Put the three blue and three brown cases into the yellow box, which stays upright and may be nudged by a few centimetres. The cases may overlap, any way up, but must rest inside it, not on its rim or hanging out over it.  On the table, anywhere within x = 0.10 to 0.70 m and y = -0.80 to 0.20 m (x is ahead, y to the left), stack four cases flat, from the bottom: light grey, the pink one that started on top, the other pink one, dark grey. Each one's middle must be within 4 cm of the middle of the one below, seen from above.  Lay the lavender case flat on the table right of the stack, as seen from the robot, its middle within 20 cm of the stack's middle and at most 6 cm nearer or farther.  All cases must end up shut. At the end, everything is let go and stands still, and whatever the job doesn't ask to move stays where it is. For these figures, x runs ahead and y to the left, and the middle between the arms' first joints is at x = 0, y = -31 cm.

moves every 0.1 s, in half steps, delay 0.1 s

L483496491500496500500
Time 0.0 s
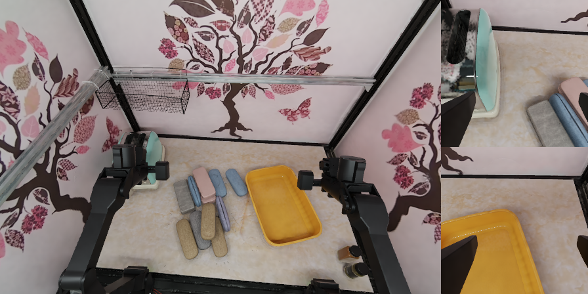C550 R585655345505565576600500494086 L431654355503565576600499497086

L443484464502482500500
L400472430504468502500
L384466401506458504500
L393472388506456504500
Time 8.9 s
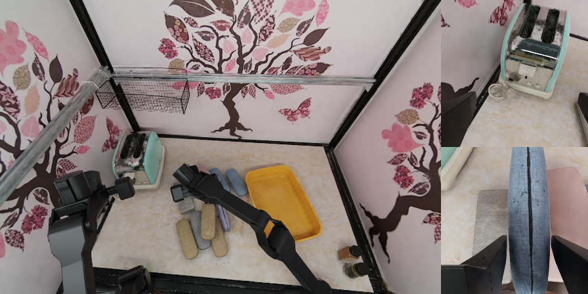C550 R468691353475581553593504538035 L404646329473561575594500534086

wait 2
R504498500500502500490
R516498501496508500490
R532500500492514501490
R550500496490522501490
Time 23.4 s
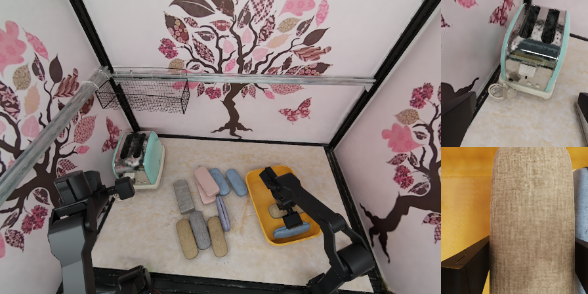C550 R568705332537593508522500402057 L404646329473561575594500534086

R500530500
R500532500
R500530500
R500530500
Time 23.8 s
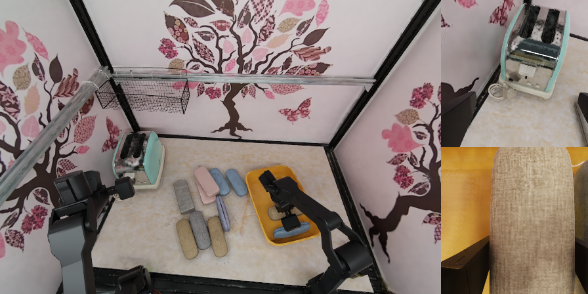C550 R568711332537593508522500402057 L404646329473561575594500534086

R500530500
R500530500
R500530500
R500530500
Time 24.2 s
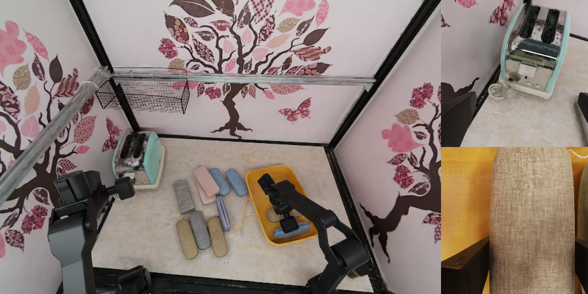C550 R568717332537593508522500402057 L404646329473561575594500534086

R500528500
R502522500
R502518500
R500512500500500500514
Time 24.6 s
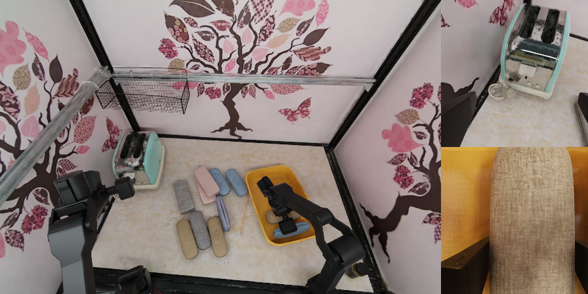C550 R568721332537593508522500402057 L404646329473561575594500534086

R500504500500500500514
R502502498500500500512
hold
hold
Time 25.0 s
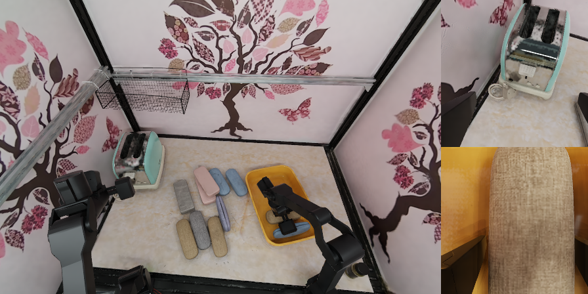C550 R568722332537593508522500402069 L404646329473561575594500534086

hold
hold
R500488500
R500476498
R498470500
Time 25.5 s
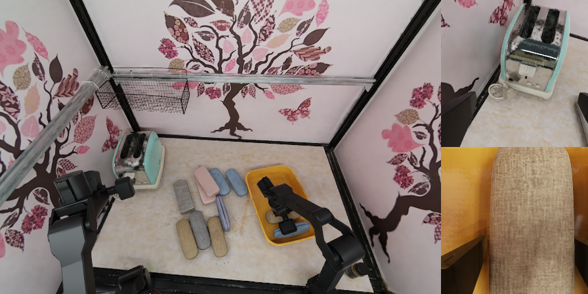C550 R568720332537593509522501402069 L404646329473561575594500534086

R500470500
R500470500
R502470498
R502470498
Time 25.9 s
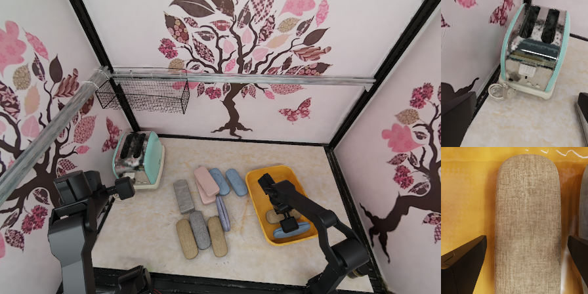C550 R568714332537593509522500402069 L404646329473561575594500534086

R500470500
R498470500
R500472500
R500472500
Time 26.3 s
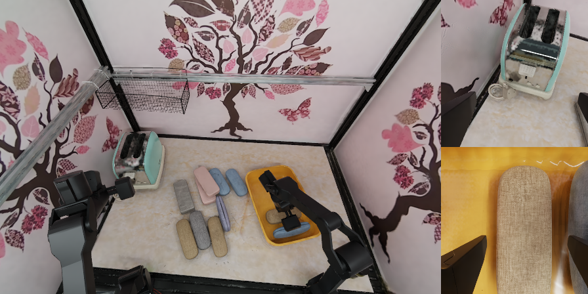C550 R568708332537593508522500402069 L404646329473561575594500534086

R502470500
R502470500
R500470500
R500470500500500500505
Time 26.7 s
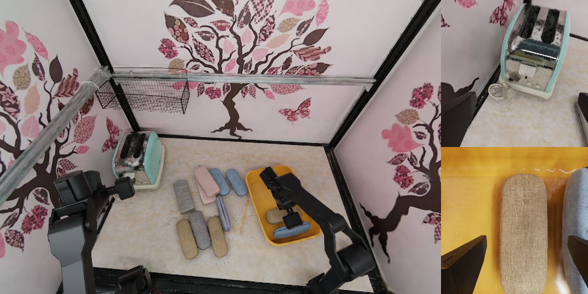C550 R568702332537593508522500402069 L404646329473561575594500534086

R500470500500500500505
R500482500
R500492500
hold
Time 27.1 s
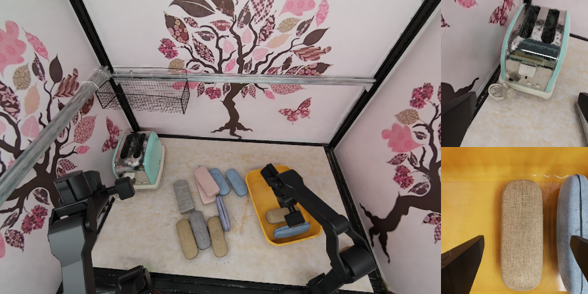C550 R568698332537593508522500402074 L404646329473561575594500534086

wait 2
R488502501500494500500
R460506501498476502500
R424510500496454504500
R387516495494432504500
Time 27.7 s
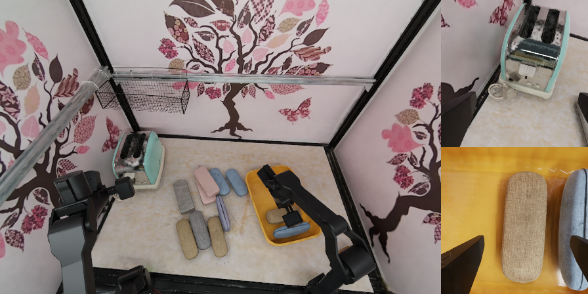C550 R561699332534593513537500407074 L404646329473561575594500534086

R358518481492416505500
R339520462490404505500
R331520443492398505500
R333518423494394504500
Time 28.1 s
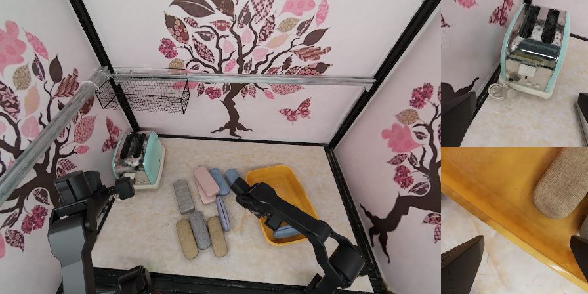C550 R530703325517595524586497448074 L404646329473561575594500534086

R347516410496398502500
R366516402498406502500
R390512406500420502500
R422508422500440502500
